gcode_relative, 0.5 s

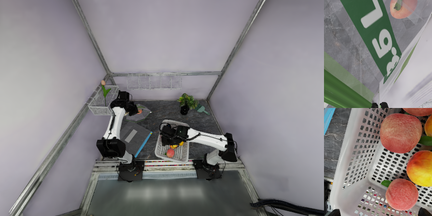R 131 15 173, 14 25 -96, 14 -96 -23, 79. L 378 271 267, 48 -25 -84, 86 34 39, 1. Camera -115 66 884, 64 -2 -77, -2 -100 0

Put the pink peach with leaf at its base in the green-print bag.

T1 G91 G1 X-16.2 Y-12.6 Z-8.7 A-2.1 B4.6 C-1.3 S79.5
T2 G91 G1 X0.0 Y0.0 Z0.0 A0.0 B0.0 C0.0 S0.0
